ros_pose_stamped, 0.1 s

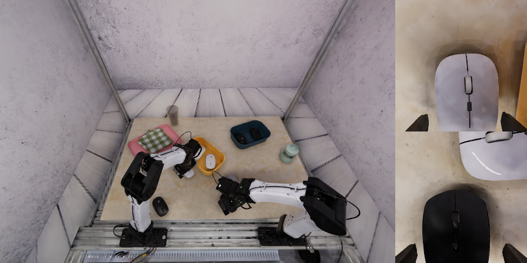R 142 -99 26, 13 6 -99, 49 -87 2, 84. L 326 132 30, 19 4 -98, 67 -74 10, 71. Camera -124 63 885, 65 0 -76, -1 -100 -1
right_pose: {position: {x: 0.1422, y: -0.0988, z: 0.0260}, orientation: {x: -0.965, y: -0.253, z: -0.072, w: 0.010}}
right_gripper: {position: 0.0842}
left_pose: {position: {x: 0.3258, y: 0.1318, z: 0.0300}, orientation: {x: 0.927, y: 0.362, z: 0.097, w: 0.015}}
left_gripper: {position: 0.0707}

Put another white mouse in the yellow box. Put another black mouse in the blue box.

right_pose: {position: {x: 0.1472, y: -0.0931, z: 0.0161}, orientation: {x: -0.965, y: -0.253, z: -0.075, w: 0.016}}
right_gripper: {position: 0.0733}
left_pose: {position: {x: 0.3306, y: 0.1316, z: 0.0169}, orientation: {x: 0.926, y: 0.363, z: 0.101, w: 0.022}}
left_gripper: {position: 0.0600}
